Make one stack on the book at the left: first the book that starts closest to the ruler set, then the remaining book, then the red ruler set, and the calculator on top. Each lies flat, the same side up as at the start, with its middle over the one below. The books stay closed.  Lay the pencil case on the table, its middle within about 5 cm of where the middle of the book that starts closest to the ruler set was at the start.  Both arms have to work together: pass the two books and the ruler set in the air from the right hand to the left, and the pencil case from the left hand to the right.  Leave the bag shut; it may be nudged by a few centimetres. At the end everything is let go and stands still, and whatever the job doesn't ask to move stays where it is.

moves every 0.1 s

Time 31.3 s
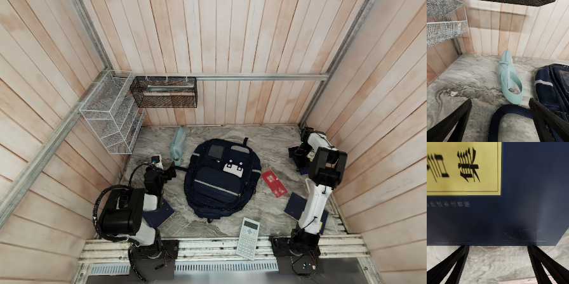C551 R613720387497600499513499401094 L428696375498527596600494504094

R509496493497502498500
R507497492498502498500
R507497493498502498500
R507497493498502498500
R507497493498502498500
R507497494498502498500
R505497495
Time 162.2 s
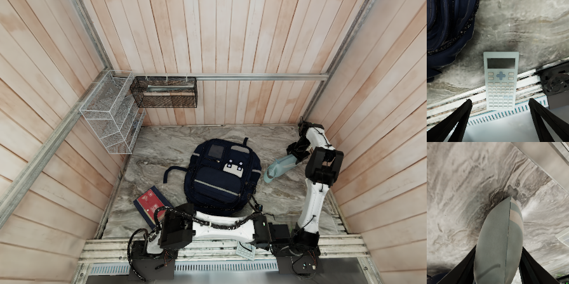C551 R609713389495600494551497414056 L533703289504598518595502468093

R501503499
R501502499 L502499501
R501502499 L502499501
L502499501
L502499501
L502499501
R500501499500500500539 L503506501
R500501499500500500539 L504513501
R500500500500500500527 L504522501
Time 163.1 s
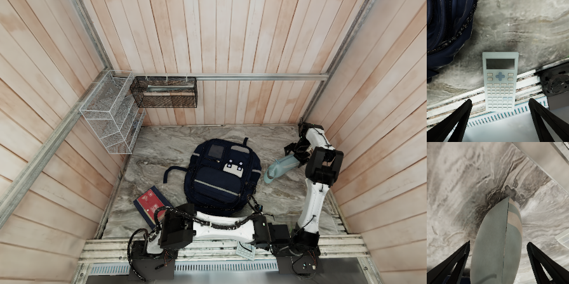C551 R610714388495600493551496414092 L533705289505598518595501468093

R499498502 L503528501
R499497503 L503527501
R499497503 L504523501
R499482503 L505518502
R499467503 L504516502
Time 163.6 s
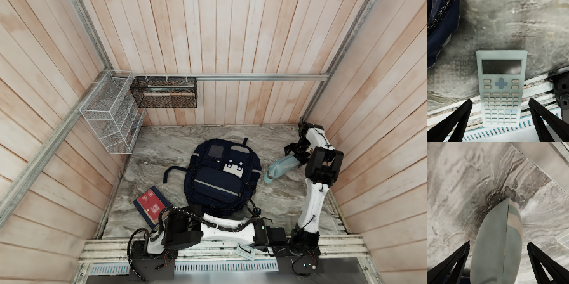C551 R610714388495600493551496414093 L533713289504598518595502468093

R499450503503500500500 L503515502
R498443498 L502515502
R496448492504500500500 L502510502
R495453490506500499500 L502507502
R495470489504500500500 L501503502
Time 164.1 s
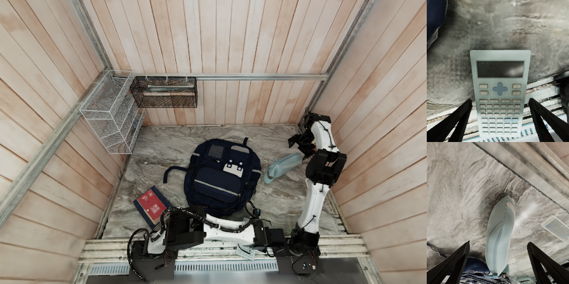C551 R611698391497600499551501414093 L534717289505598518595501468093

R496473493505500499500 L500503501
R497478496505500499500 L500503502
R497482497504500500500 L499503502
R498483499504500500500 L499503502
R498482500505500500500 L499502501
